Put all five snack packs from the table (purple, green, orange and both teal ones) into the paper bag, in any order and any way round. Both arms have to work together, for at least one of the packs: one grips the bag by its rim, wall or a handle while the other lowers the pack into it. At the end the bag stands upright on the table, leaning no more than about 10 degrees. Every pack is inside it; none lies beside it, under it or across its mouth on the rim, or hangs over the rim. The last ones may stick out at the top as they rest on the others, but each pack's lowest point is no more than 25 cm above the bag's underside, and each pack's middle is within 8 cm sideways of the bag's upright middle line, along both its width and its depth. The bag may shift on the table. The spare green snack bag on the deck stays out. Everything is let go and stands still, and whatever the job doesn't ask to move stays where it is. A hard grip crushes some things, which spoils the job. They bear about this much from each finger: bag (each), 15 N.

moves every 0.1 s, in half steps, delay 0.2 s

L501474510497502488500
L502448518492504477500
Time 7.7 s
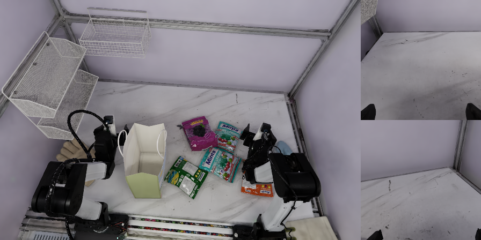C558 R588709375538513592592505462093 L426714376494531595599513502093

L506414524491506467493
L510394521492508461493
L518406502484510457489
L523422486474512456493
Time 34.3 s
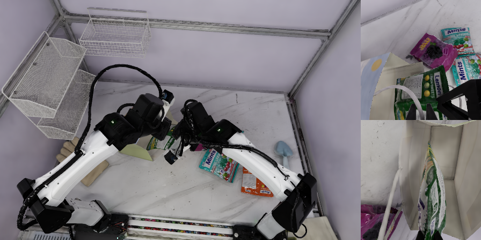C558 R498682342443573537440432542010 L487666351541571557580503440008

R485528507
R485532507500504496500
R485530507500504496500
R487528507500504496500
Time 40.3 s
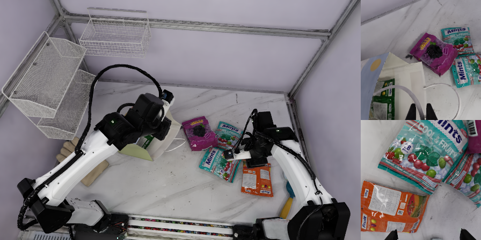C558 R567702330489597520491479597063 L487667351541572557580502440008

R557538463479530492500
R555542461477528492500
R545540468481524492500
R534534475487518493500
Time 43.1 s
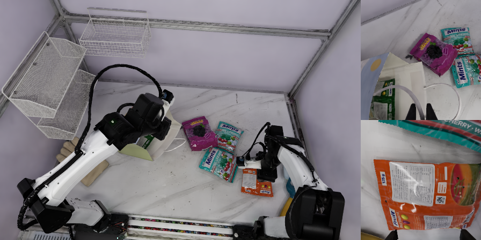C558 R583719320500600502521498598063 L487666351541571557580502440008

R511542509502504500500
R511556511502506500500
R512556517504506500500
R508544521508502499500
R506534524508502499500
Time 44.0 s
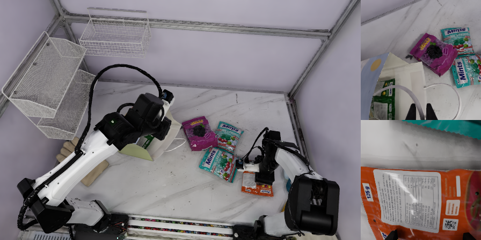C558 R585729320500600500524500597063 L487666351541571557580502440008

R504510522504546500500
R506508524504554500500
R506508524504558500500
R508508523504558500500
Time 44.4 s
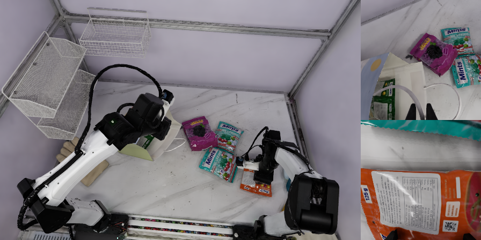C558 R584729321500600501537499593063 L487666351541571557580502440008

R508508523504560500500
R508508523502560500500
R508508523502562500500
R508508523502562500500
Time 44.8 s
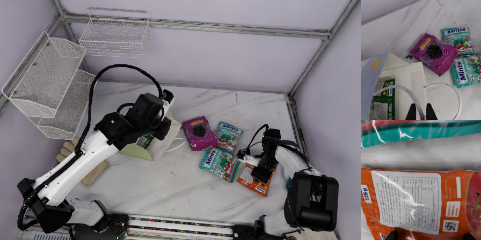C558 R584729324501600502560498580063 L487666351541571557580502440008

R508508517502546500500
R505508514502528500500
R503474510502516500500
R501440508502508498500
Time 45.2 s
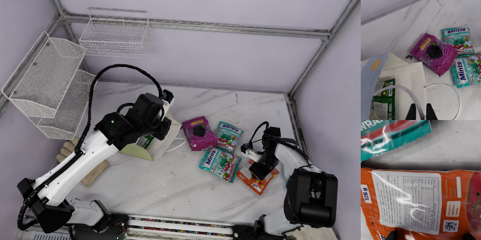C558 R584729327502600501578497562063 L487666351541571557580502440008

R486412501507506493500
R471398495513504487500
R452410476520506476508
R439430467523508470508
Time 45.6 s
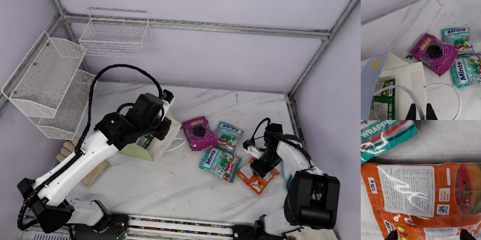C558 R583720327505600503582494557063 L487666351541571557580502440008

R446460463527514463510
R460482461527518461506
R479494470528522457507
R488496483532522455505
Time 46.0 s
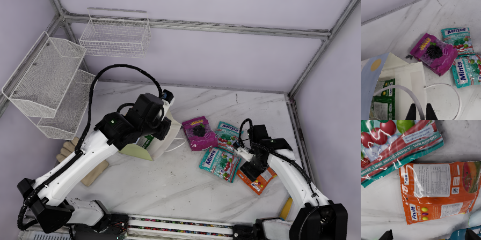C558 R571713321520597514578476558076 L487666351541571557580502440008

R495494492536522455507
R500492496540518454505
R504490500540516454506
R504492498540512454500
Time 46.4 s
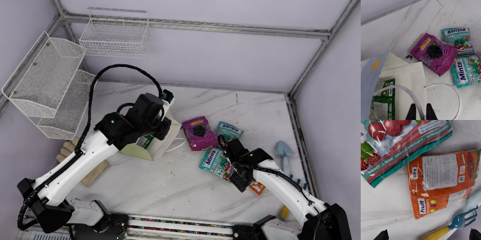C558 R567715317538590523573456552083 L487666351541571557580502440008

R504490496540508454506
R503488494542504456500
R505486489542500458500
R505484487544498458500
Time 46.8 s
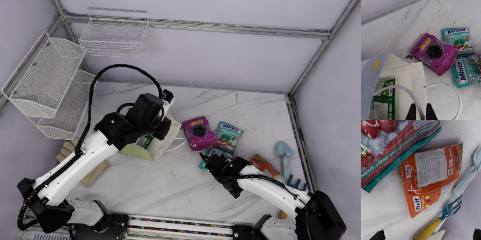C558 R565717314559572535559431543091 L487666351541571557580502440008

R507484487544494460500
R509486489547490462500
R514490495540490472500
R512492503532492481500
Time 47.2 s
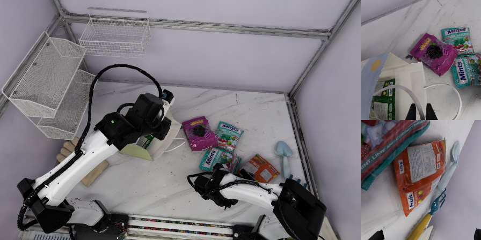C558 R565718311570555547543416534091 L487666351541571557580502440008

R509496507527494487500
R505500510523492488500
R505502508519490488500
R503504508517488490500
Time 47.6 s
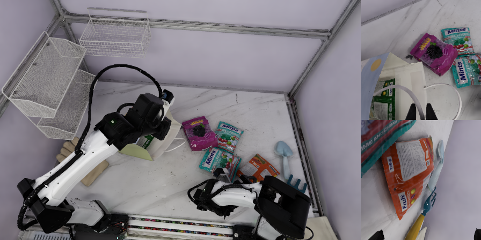C558 R568720310574541554533409524091 L487666351541571557580502440008

R497502508516490495500
R495500509512490497500
R493496509510492499500
R493494509508492499500
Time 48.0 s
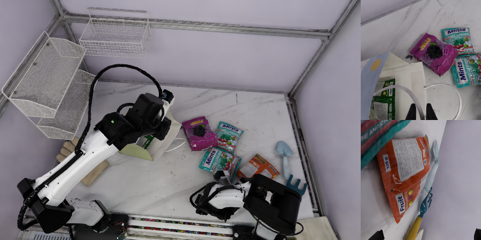C558 R570721310574534557528406520091 L487666351541571557580502440008

R493494509506492499500
R493494509506492497500
R495496507504494498500
R498498504
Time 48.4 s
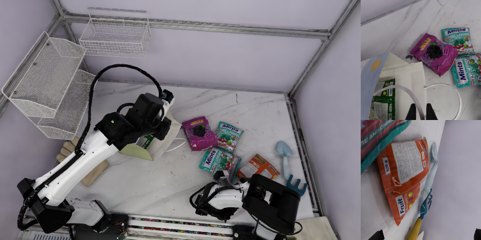C558 R569721310574533559528406518091 L487666351541571557580502440008

hold
hold
hold
hold
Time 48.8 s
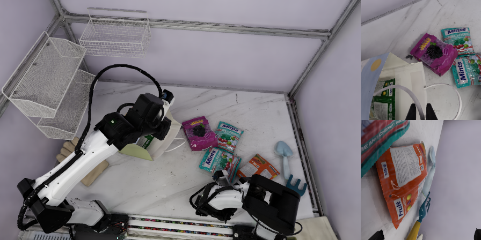C558 R569721311572532561527405517091 L487666351541571557580502440008

R506518503498498502500
R511536507496496504500
R515546511495496507500
R513550515495496509500
R512540523497496508500
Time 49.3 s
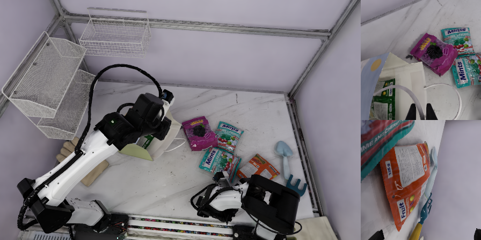C558 R570724311571532562526405519091 L487666351541571557580502440008

R513530529497494508500
R511516535501494508500
R512506539503494508500
R511506537501496508500
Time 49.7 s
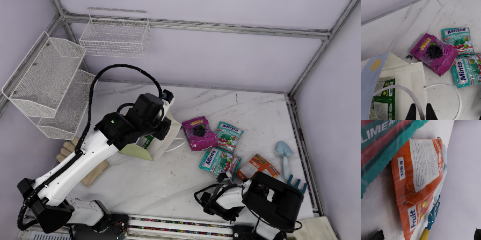C558 R576729313571535561527406522091 L487666351541571557580502440008

R511506535501496506500
R509506533501496506500
R507506533499496506500
R500506526499496506500
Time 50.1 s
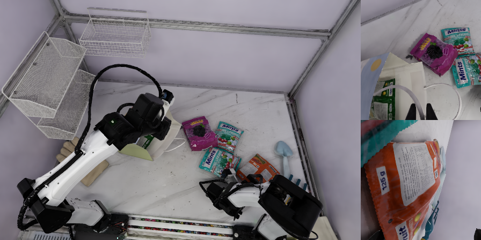C558 R579729317570535562528406522091 L487666351541571557580502440008

R500506524499496508500
R500506522499496508500
R504506522501498510500
R498504518501498510495
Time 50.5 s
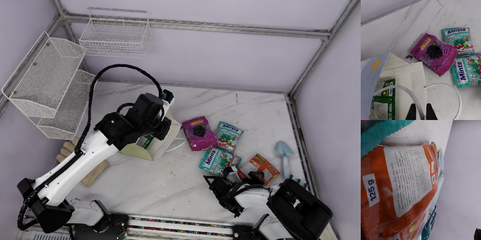C558 R582729319570534562526406522091 L487666351541571557580502440008

R494502517501498510495
R493498515501498510495
R495492514503500510495
R495490513503500510495
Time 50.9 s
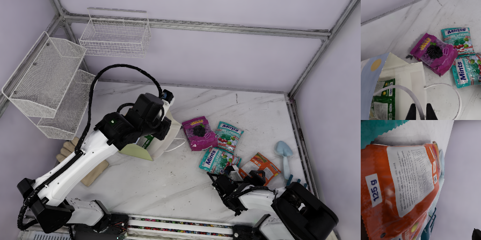C558 R583730321570535562526407524086 L487666351541571557580502440008

R495490513503500510495
R495492513503500508495
R495494511503500508495
R495496511503500508495
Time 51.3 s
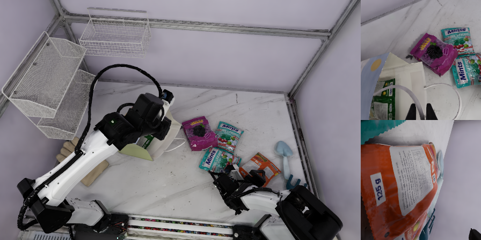C558 R583729321569536562527407524079 L487666351541571557580502440008

R495496511505500508495
R493496511505500510495
R493496511505500510495
R495496509505500508495
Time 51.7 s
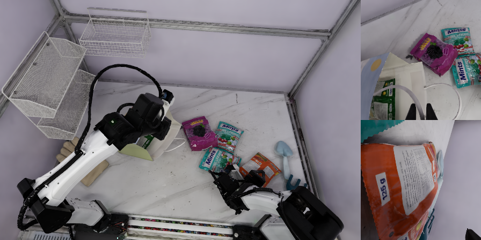C558 R583729321569536562526407525073 L487666351541571557580502440008

R495498507505500506495
R496498504502500504495
R498500502502500502495
R498498502502500502495
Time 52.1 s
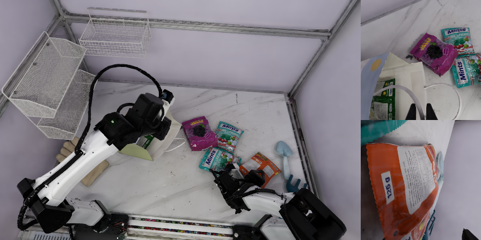C558 R583728322568538563529407524065 L487666351541571557580502440008

R498498502500500500495
R500498500500500500495
R500500500500502500495
R500498500500500500495
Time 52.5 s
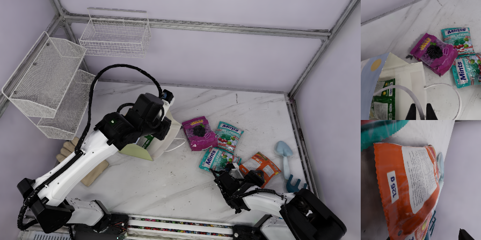C558 R582728322568538563530407523059 L487666351541571557580502440008

R500498500500500500495
R500498502500500500495
R500500502500500500495
R500500500500500500495
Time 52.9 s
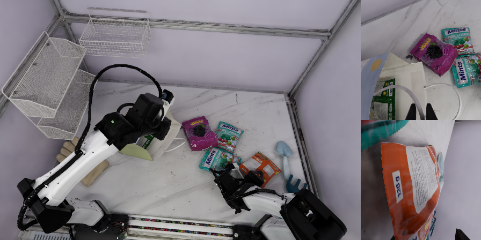C558 R582728322568538563530407523052 L487666351541571557580502440008

R500500500500500500495
R500500500500500500495
R498500500500500500495
R498500500500500500495
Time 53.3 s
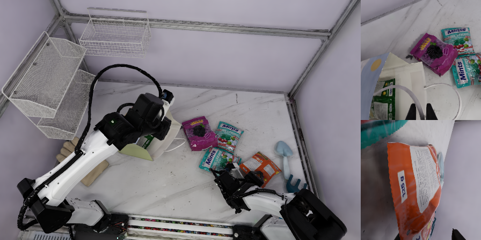C558 R582728322568538563530407523046 L487666351541571557580502440008

R498500500500500500495
R498500502500500500495
R498500502500500500495
R500500500500500500495
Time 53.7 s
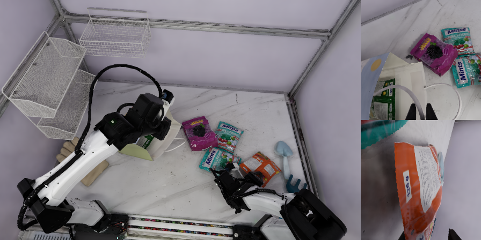C558 R582728322568538563530407523038 L487666351541571557580502440008

hold
hold
hold
hold
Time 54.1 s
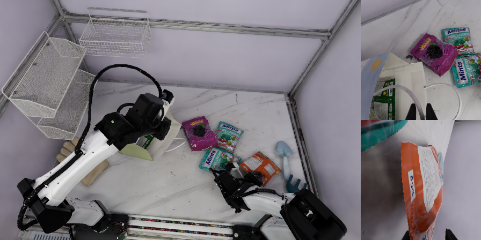C558 R582728322568538563530407523034 L487666351541571557580502440008

R500500500500500500495
R500500500500500500495
R500500500500500500495
R500500500500500500495
R500500500500500500495
R500500500500500500495
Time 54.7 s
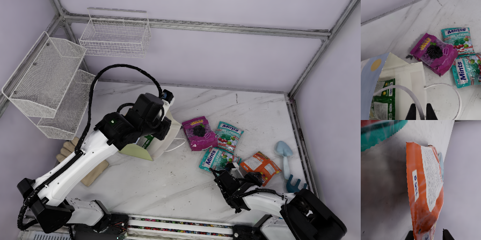C558 R582728322568538563530407523028 L487666351541571557580502440008

R500500500500500500495
R500500500500500500495
R500500500500500500495
R500500500500500500495
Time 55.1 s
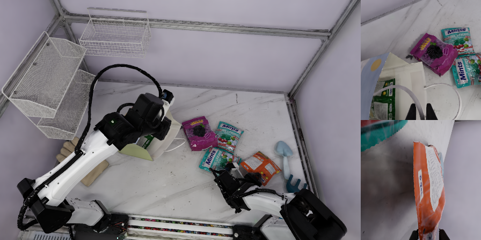C558 R582728322568538563530407523021 L487666351541571557580502440008

R500500500500500500495
R500500500500500500495
R500500500500500500495
R500500500500500500495
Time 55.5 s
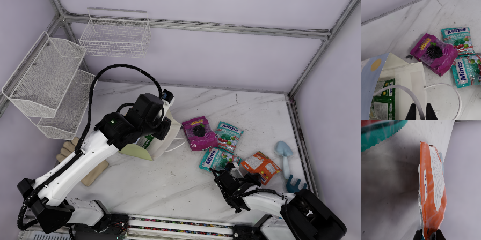C558 R582728322568538563530407523014 L487666351541571557580502440008

hold
hold
hold
hold
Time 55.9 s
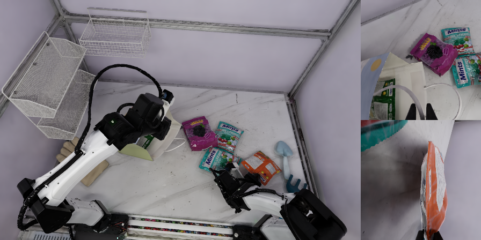C558 R582728322568538563530407523011 L487666351541571557580502440008

R500500500500500500495
R500500500500500500507
hold
hold
hold
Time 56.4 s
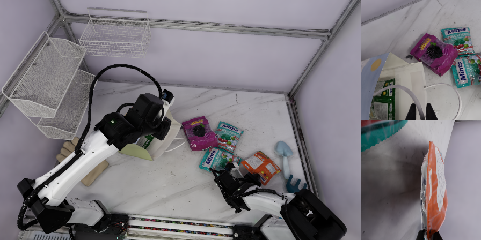C558 R582728322568538563530407523010 L487666351541571557580502440008

R479464514494492503500
R458428528488482503500
R437402538484468505500
R429396537480458504500
R432412524474452496500
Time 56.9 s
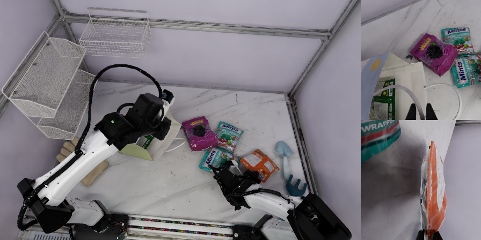C558 R577719327563542566534409526010 L487666351541571557580502440008

R435424518471448493500
R433424514475444492500
R431420512481442494500
R429412513486440495500
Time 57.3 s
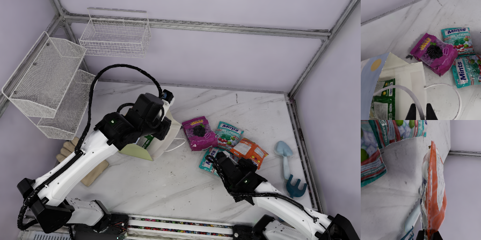C558 R568707330548549573529413539010 L487666351541571557580502440008

R429410511490440497500
R430406506494440499500
R430404502498438498500
R432400498500438500500
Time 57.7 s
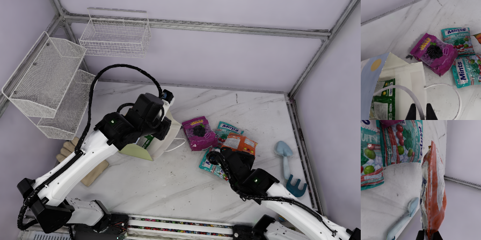C558 R559694331528554579517416552010 L487666351541571557580502440008

R431396494502438502500
R433394492504438504500
R435392488506436503500
R436396484504436504500
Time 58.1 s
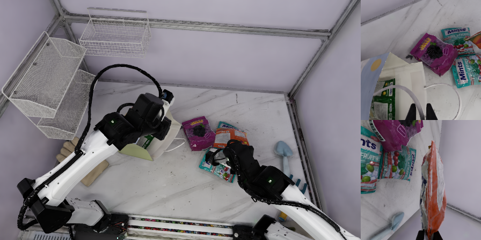C558 R550678331503556582500417556010 L487666351541571557580502440008

R438400482505436506500
R440410483501438506500
R440422483498436504500
R440436481494436503500
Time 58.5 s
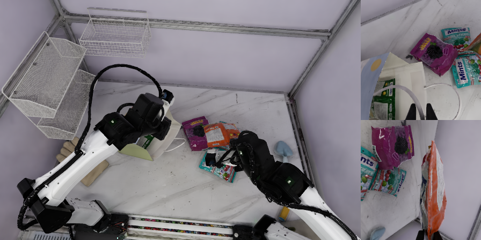C558 R544665328481556580488417555010 L487666351541571557580502440008

R444444479494434503500
R446450477494432503500
R447454475496432504500
R445460475497430506500
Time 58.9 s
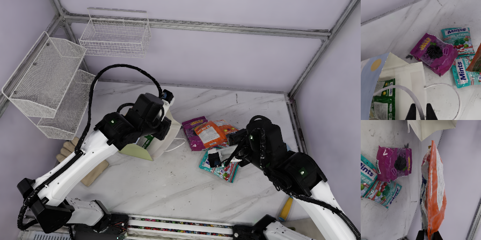C558 R540656327463561570474421555010 L487666351541571557580502440008

R445464475499430510500
R446472481501440512500
R450480484505450514500
R453482488507460513500
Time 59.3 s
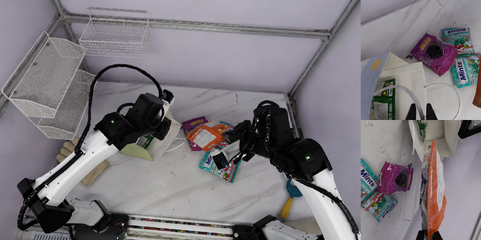C558 R536652326447565554461424552010 L487666351541571557580502440008

R459480494507466513500
R462482500507470513500
R464482503507474513500
R468476501509478513500
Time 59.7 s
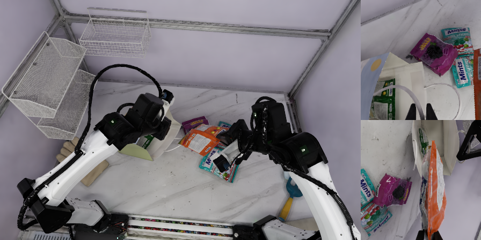C558 R532654326438565543454425547010 L487666351541571557580502440008

R474472498511482513500
R478470500511484513500
R480470500511486513500
R480470502511488513500
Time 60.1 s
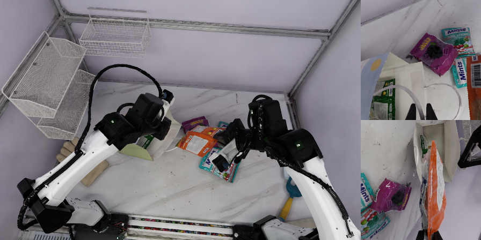C558 R531655326435565540452425546010 L487666351541571557580502440008

R482470502511490511500
R484474501509492511500
R488478501507494507500
R492488501505496506500
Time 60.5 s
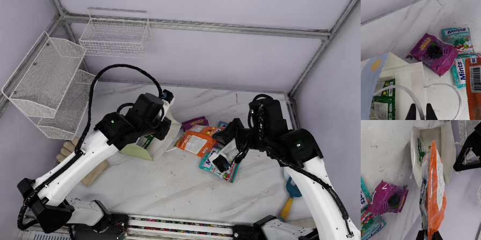C558 R530653326432563539453423543010 L487666351541571557580502440008

R498494500
hold
R502504500
R502504500
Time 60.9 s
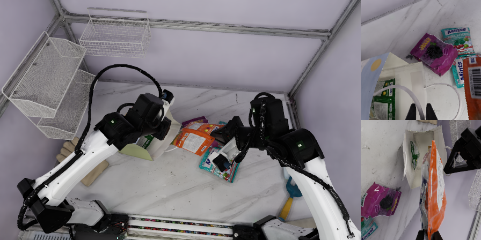C558 R528651326429559539455420539010 L487666351541571557580502440008

R502504500
R502504500
R502504500
R502504500
R502504500
R502504500
R487524515494502499500
R471544531490502497500
R467552535488502497500
R456560544490504497500
R450558545494504499500
R453544538
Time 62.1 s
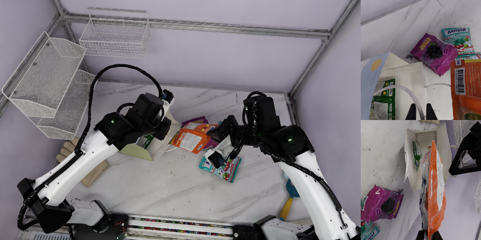C558 R525656330430562536454422543010 L487666351541571557580502440008

R448546543
R444548547
R450542541
R446546543
